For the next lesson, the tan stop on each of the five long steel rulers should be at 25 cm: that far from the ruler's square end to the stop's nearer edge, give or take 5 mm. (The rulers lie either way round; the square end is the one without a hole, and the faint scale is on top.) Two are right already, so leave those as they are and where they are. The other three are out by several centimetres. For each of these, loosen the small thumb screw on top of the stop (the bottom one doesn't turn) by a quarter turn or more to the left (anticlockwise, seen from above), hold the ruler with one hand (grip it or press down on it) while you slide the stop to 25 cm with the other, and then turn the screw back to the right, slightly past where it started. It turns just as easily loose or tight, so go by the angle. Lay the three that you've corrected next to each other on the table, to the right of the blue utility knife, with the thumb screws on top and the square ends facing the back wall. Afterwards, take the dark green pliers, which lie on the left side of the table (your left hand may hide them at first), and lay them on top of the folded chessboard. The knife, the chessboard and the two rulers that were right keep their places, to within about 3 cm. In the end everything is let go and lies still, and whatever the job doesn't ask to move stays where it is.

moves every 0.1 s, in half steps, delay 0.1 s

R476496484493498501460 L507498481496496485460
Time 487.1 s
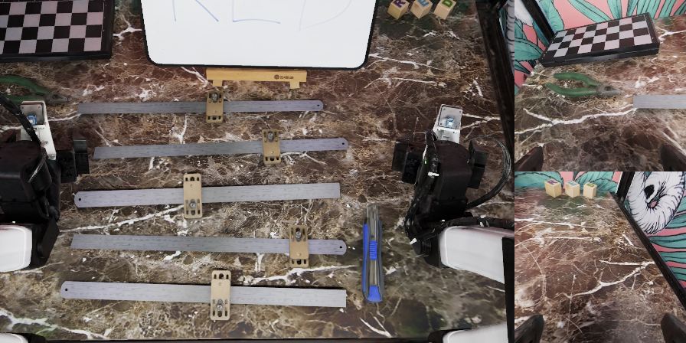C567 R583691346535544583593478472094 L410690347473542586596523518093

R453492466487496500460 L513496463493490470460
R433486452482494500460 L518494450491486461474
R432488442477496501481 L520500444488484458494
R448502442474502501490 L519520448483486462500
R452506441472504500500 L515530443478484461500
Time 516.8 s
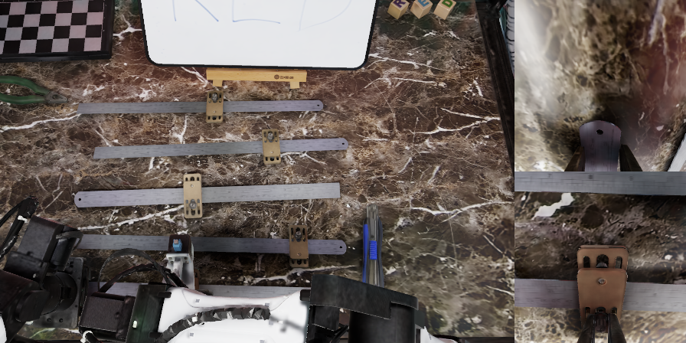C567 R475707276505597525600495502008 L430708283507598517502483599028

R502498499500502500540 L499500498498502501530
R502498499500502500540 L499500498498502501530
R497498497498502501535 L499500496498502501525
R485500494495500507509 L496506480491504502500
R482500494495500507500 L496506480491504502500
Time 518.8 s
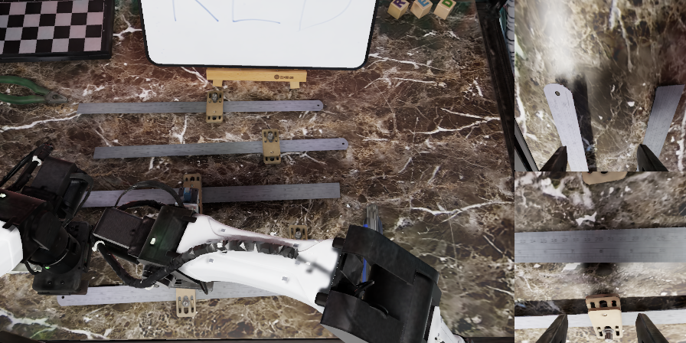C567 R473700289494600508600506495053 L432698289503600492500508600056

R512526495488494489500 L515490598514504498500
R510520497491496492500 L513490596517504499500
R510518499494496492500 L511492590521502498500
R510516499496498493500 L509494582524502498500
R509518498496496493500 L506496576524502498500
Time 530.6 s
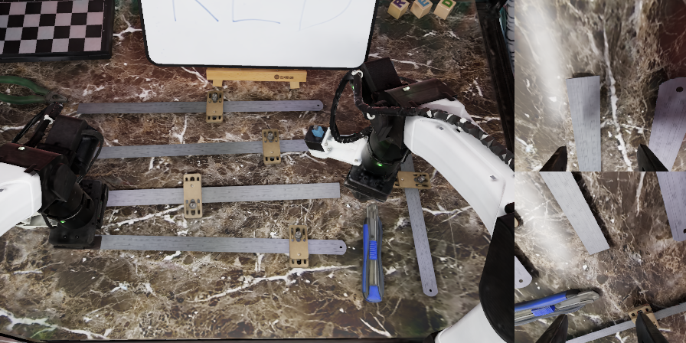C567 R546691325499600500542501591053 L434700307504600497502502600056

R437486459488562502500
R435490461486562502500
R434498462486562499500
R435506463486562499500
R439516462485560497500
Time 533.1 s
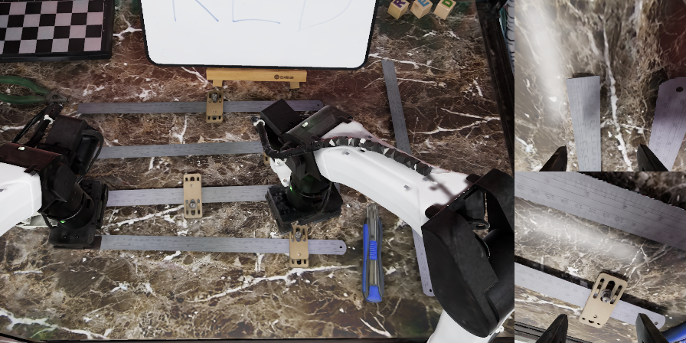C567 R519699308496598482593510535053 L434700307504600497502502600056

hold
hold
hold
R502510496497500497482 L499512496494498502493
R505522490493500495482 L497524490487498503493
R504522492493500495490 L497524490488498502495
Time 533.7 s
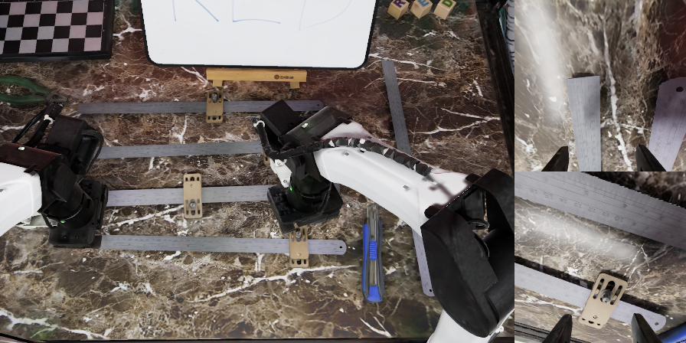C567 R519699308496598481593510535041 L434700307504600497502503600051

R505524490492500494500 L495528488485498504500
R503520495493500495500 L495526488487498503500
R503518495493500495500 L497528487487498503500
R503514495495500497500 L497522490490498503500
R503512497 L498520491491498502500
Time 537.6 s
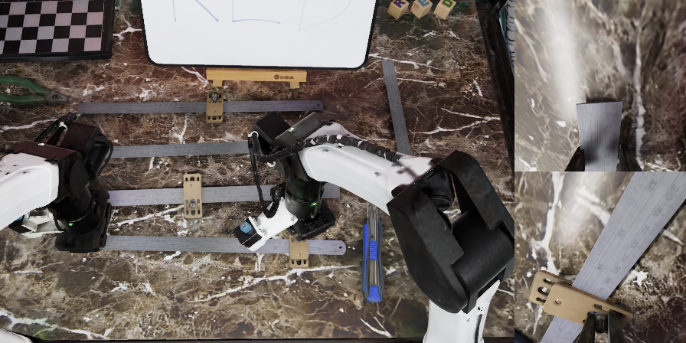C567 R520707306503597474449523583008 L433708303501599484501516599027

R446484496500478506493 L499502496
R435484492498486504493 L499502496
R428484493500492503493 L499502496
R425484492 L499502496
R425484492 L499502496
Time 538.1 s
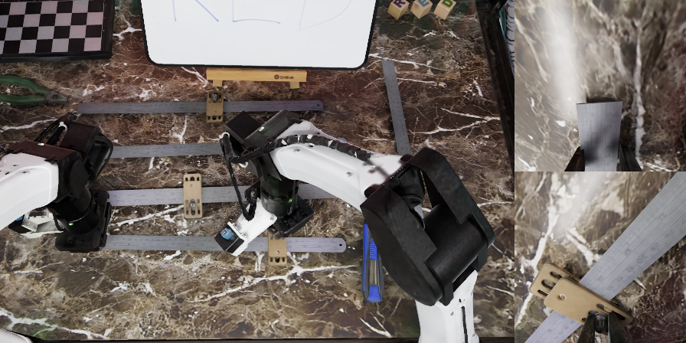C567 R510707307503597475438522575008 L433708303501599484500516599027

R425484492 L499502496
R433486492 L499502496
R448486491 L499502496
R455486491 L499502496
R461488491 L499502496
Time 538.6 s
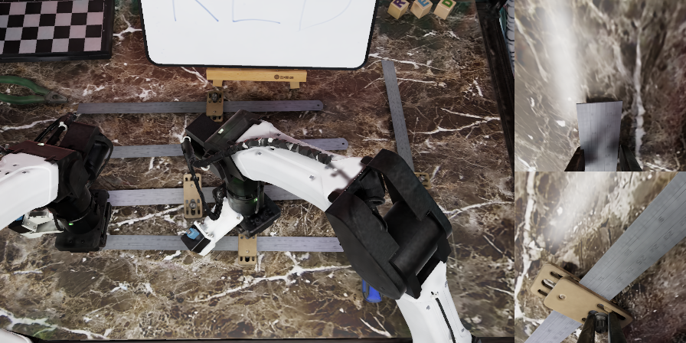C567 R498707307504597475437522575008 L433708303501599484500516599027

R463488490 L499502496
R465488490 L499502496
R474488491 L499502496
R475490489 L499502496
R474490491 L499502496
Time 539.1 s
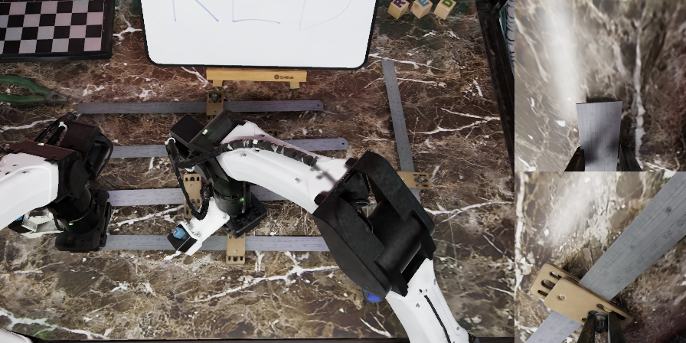C567 R493707307504597475438522576008 L433708303501599484500516599027

R471492490 L499502496
R470492489 L499502496
R475492489 L499502496
R480492488 L499502496
R484492490 L499502496
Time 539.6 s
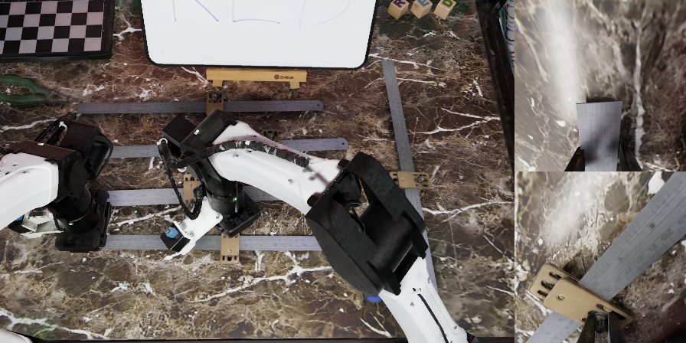C567 R491707308505597476439522576008 L433708304501599484500516599027

R485492489 L499502496
R485492489 L499502496
R485492489 L499502496
R485492489 L499502496
R487492490 L499502496
R492492494 L500502497
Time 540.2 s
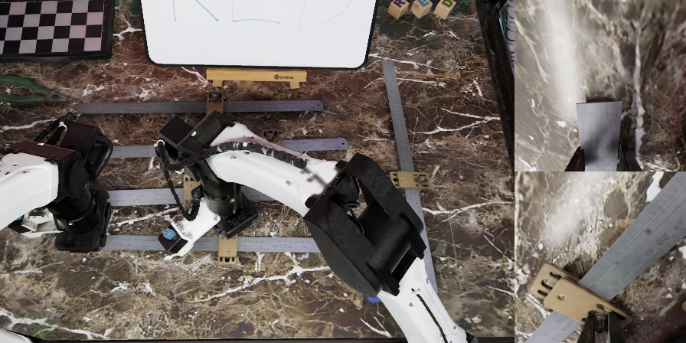C567 R490707307505597476438522576008 L433708303501599484501516599027

R495494497 L500502497
R496494498
R496494498
R496494498
R496494498
R496494498
R496494498 L500502497
R496494498
R496494498
R496496498
R496496498
R497496500 L500504497
R497496500
R497496500
R497496500
R497496500 L500504497
R496496498
R497498500
R497498500
L500504497
hold
L500504497
R494498500
R493498501
R493498501
R493498501
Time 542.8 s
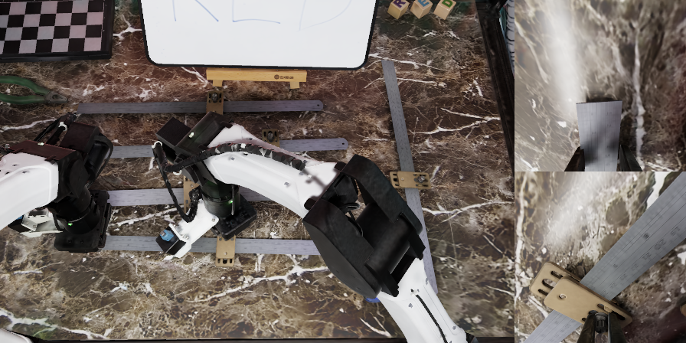C567 R489706306504597475438522575008 L433708303501599484502516599028

R493500501501542492493 L500504497
R493500501502582480493 L500504497
R493500501501616470493 L500504497
R493502501503634466493 L499504498
R494502502503644463493 L500504497
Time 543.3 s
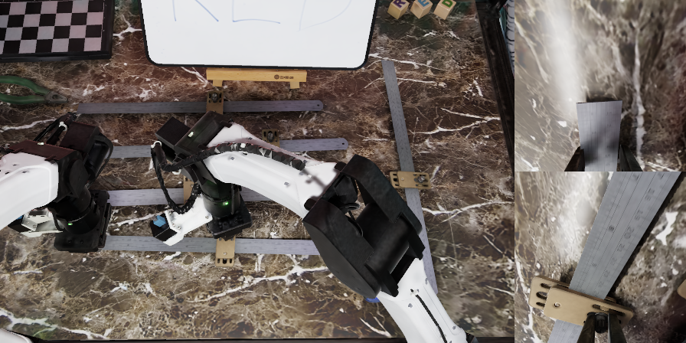C567 R489706306505597474470526592008 L433708303501599483502517599028

R494502502503648463493 L499504498
R494502502505650462493 L499504498
R495502504503652461493 L499504498
R495502504503652461493 L500504497
R497504503503652461493 L499504498
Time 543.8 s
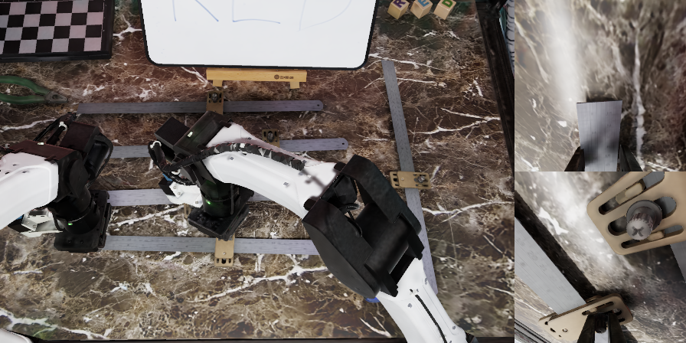C567 R489706306505596474557519580008 L433708303501599483502517599028

R498504504505652459493 L499504498
R498504504505652459493 L499504498
R498504504504612471493 L499504498
R500504506503570482493 L499504498
R500504506502536490493 L500504500
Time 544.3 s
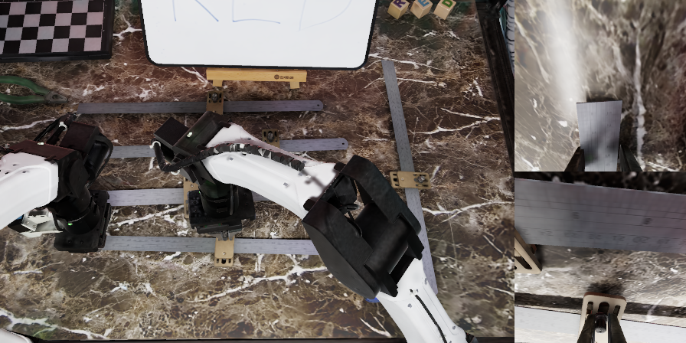C567 R489706305505596473599499513008 L433708303501599483502517599028

R500504506502518496493 L500504500
R500504506503510497493 L500504500
R500504506502506499493 L500504500
R500504506 L500504500
R500504506 L500504500
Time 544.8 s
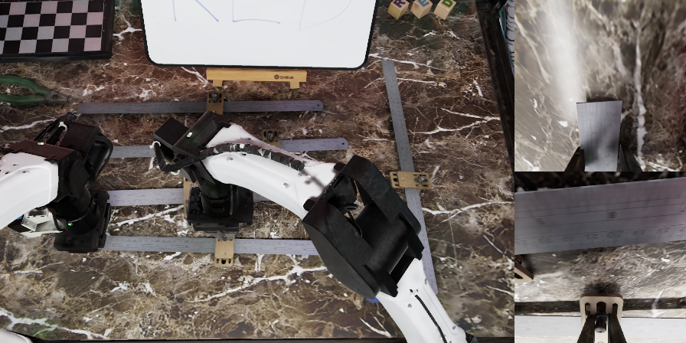C567 R489706305504596472600496501008 L433708303501599483502517599028

R500504506 L500504500
R500504506 L500504500
R500504506 L500504500
R500504506 L500504500
R500504506 L500504500
R500504506503498500540 L500504500500496500530
R500504506503498500540 L500504500500496500530
R506506508503498497535 L500504500500496500526
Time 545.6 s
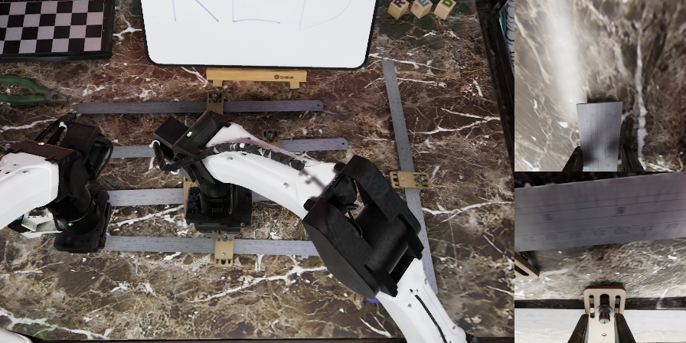C567 R488705305503596471600497500018 L433708303501599483502517599030

R524514506507498489508 L500508518510498502500
R529514507507496486500 L501510523511500501500
R529514507507498486500 L501510523511500501500
R525512505505498488500 L501510523511502501500
R519508504505498490500 L501510523511502501500
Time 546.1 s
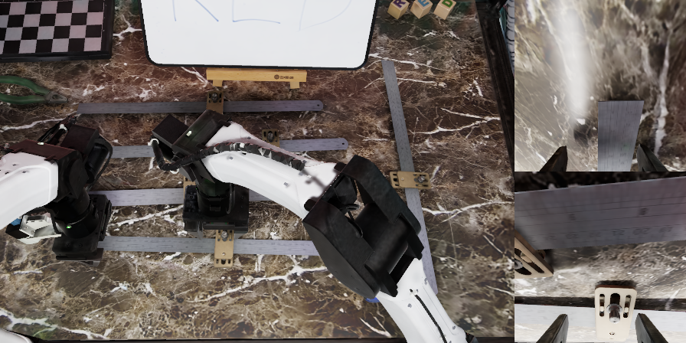C567 R486705305500596471600500500052 L433707300501598478500522598055

R511496504 L499500524511502501500
R504484505503500500500 L501492526511502501500
R497472500507500505500 L501478526511502501500
R493460495509500508500 L500466528511502501500
R491458474523502512500 L504440539511502501500
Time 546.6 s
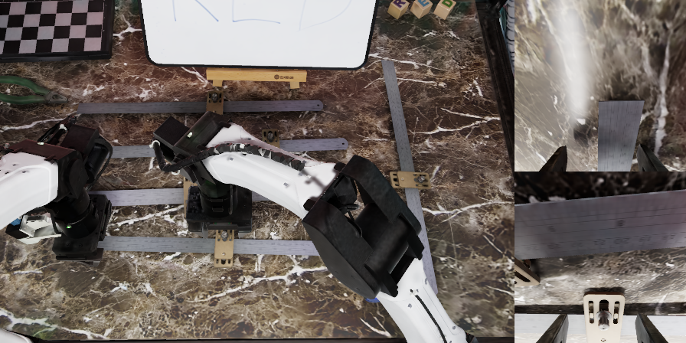C567 R488706306503596474600497501052 L433707300501598478500522598056

R485460455536504514500 L509418545510500499500
R480474446537504513500 L515420561510500499500
R472486458537506513500 L520432567507498499500
R471498475534510513500 L521446571
R478500492526510509500 L516464547
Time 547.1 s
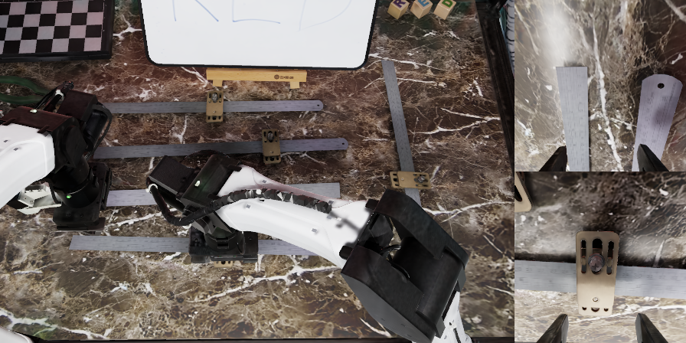C567 R490702295501599490600499504052 L436697313502599485498515599056

R480500501519510507500 L519470550503500500500
R480500507514508507500 L522474554504500499500
R487504503510506505500 L529474578506500498500
R489502499507504505500 L523476562506500498500
R489502496505504503500 L525478560506500498500
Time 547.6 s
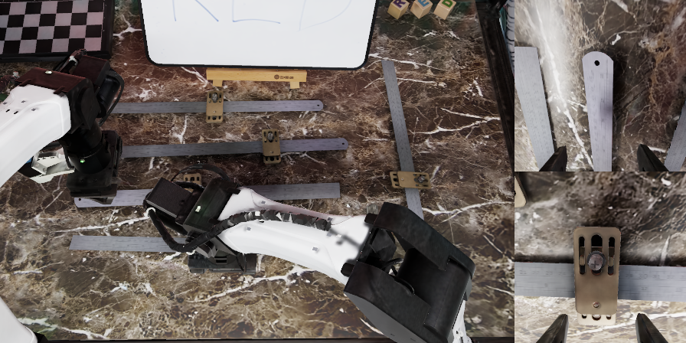C567 R489704294501600498600499501052 L439696326502599487496514599056

R489504499504504502500 L526480562506500498500
R490506498 L531480576507500496500
R490506498501502502500 L526482562507500496500
R492510496 L523484549
R495512497499502498500 L522486539
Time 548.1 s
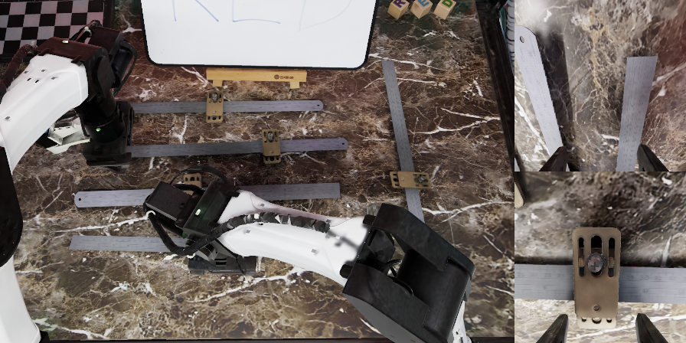C567 R489705294501600499600499500052 L443697339503599490494510599056

R495514497 L521488540
R495514497 L520490533503502497500
R495514497 L516486525
R495512497 L515486518
R495512497 L514488517
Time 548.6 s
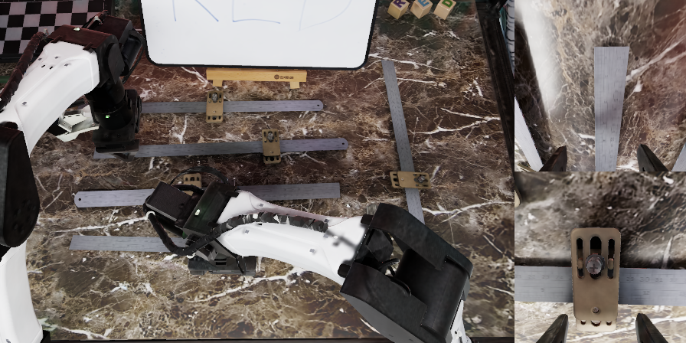C567 R489705294501600499600499500052 L445699346503599490494510599056

R495512497 L514490514
R495512497 L513492515
R495510497 L514492517505502496500
R495506497 L514488520506502498500
R495502497 L513484518507502496500
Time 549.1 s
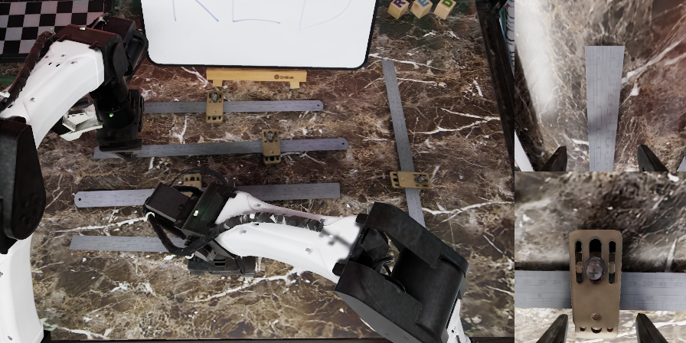C567 R489707294502600499600498500052 L445702347502599488493512599056

R496500498 L513480518507504496500
L513478515507504496500
L513478515507504496500
L513478515507504496500
L513478515507504496500
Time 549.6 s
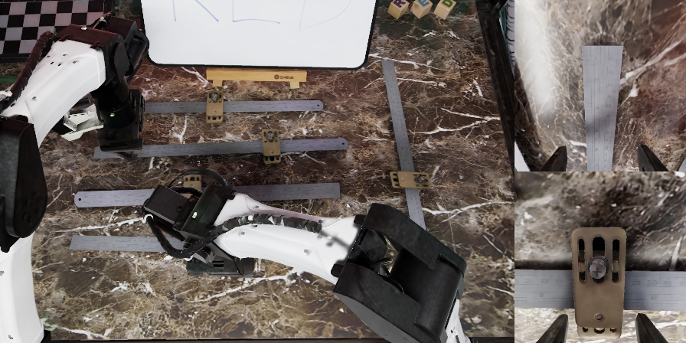C567 R489707293502600499600498499052 L445702347502599488493512599056

L512482511506504498500
L507486505
L503490500
L502492499
L500494497
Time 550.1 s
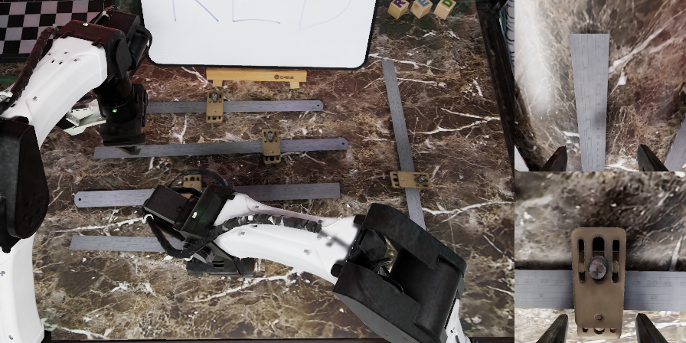C567 R489707293502600499600498499052 L447700349503600491494509599056

L500494497
L500494497
L499494498
L500494500
L500494500
L501494502
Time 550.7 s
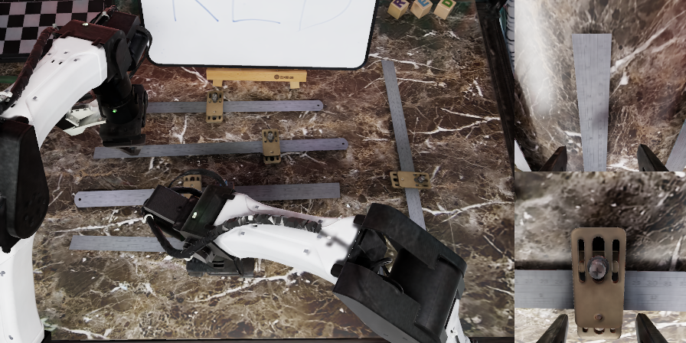C567 R489707293502600499600498499052 L447700349503599490494510599056

L500496503
L500496503
L500496503
R498498501500500500460 L501496502502500499492
R498496504500500500460 L500496503502500499492
R498496504500500500465 L500496503502500499495
R500496503500502500469 L500498500
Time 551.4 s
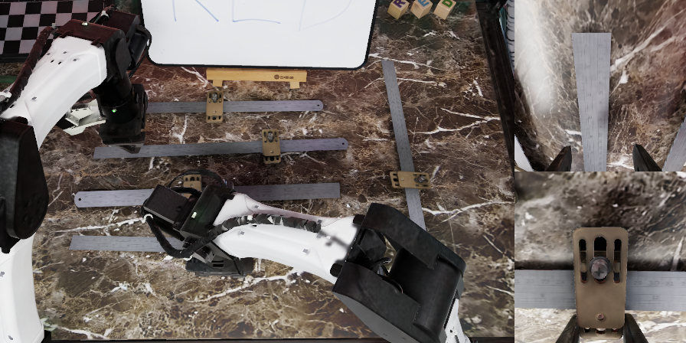C567 R488707294502600499600498499031 L447700349503600491495509599049

R500488503500502500469
R501482502500502500469
R501472502
R501466502 L499504498
R501450502 L499504498
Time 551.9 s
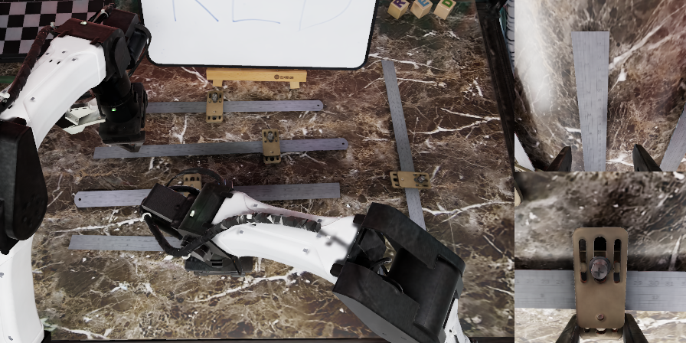C567 R488706294502600498600498499031 L447699349504600491495509599049

R500434503 L499504498
R519418507501506502490 L499504498
R540406510501512502490 L499504498
R553406513503516503490 L499504498
R571422519503524503490 L500504500
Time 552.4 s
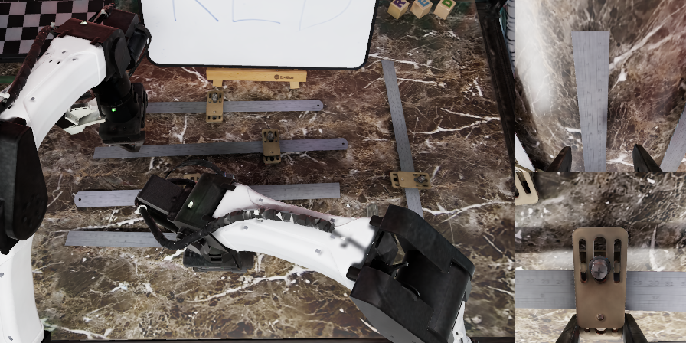C567 R490697294503600498600497498031 L447699349504600491495509599049

R583442524503528503490
R599462521500532500490
R583476514499524498490
R578482512500524500490
R580484517501526502490
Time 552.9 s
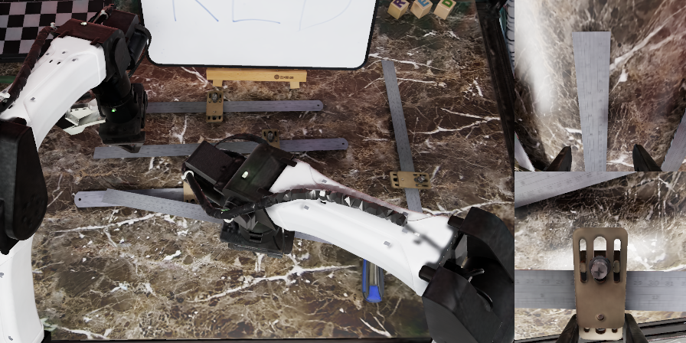C567 R503689298503600498598497483031 L447699349504600491495509599049

R591486518503530503490
R572484520504526505490
R569484520505526503490
R572488520505526503490
R586490521505530503490
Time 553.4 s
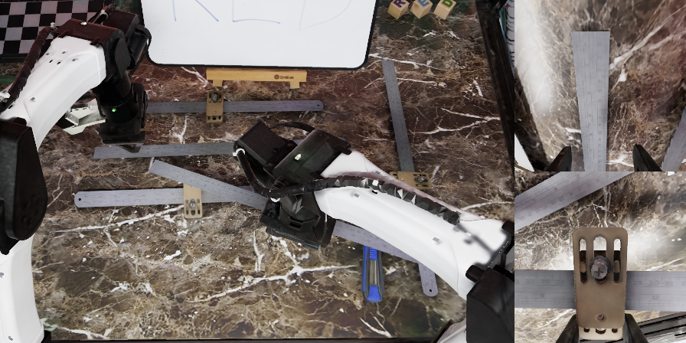C567 R519688302503600496594496466031 L447699349504600491495509599049

R571490519505526503490
R566490520505526503490 L499510496497500500500
R571492519505530503490 L499520493494500502500
R578494518504532502490 L498526491491500502500
R586494521505538503490 L497534487490500503500
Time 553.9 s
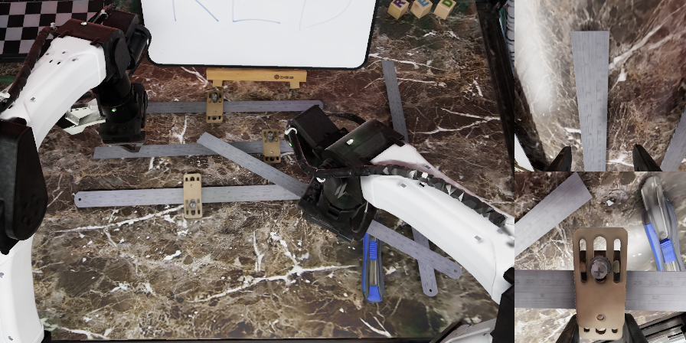C567 R533688306502600496585496448031 L447699349504600491495509599049

R583496521507540502490 L496544485487498503500
R566498513506532500490 L496542485487498503500
R567498514506536500490 L496542485487498503500
R572498517506542500490 L497540484487500503500
R585500520506550500490 L497538484490500503500
